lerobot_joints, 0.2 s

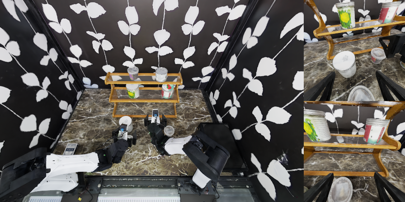R joints 49 99 35 48 45 10, 365 -86 140, 98 1 -19, 1 -100 2, 92. L joints -62 79 24 27 -49 -16, 266 82 128, 94 -14 -32, -18 -98 -8, 93. Camera -54 -59 797, 64 -1 -77, 0 -100 1
{"right_j1.pos": 49.1, "right_j2.pos": 98.7, "right_j3.pos": 35.3, "right_j4.pos": 47.6, "right_j5.pos": 44.7, "right_j6.pos": 9.7, "right_grip.pos": 99, "left_j1.pos": -61.7, "left_j2.pos": 79.1, "left_j3.pos": 24.4, "left_j4.pos": 27.2, "left_j5.pos": -49.2, "left_j6.pos": -16.4, "left_grip.pos": 99}

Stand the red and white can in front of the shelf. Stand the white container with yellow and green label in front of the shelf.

{"right_j1.pos": 42.7, "right_j2.pos": 93.4, "right_j3.pos": 35.2, "right_j4.pos": 44.3, "right_j5.pos": 36.3, "right_j6.pos": 6.4, "right_grip.pos": 100, "left_j1.pos": -54.4, "left_j2.pos": 81.6, "left_j3.pos": 31.7, "left_j4.pos": 29.6, "left_j5.pos": -42.2, "left_j6.pos": -12.0, "left_grip.pos": 100}
